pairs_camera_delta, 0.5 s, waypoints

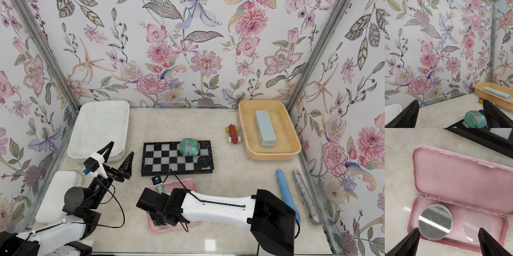R -92 287 812, -18 26 95, 90 -35 27, 76. L -237 75 746, 44 -86 25, 88 37 -30, 82. Camera 898, 1 -64 -77

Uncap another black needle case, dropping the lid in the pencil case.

R: position x=-22 y=+21 z=+0 rotation rx=+2.3 ry=-0.1 rz=+4.4 grip=+1 | L: position x=+0 y=-1 z=-2 rotation rx=+0.2 ry=+0.6 rz=+0.3 grip=+1
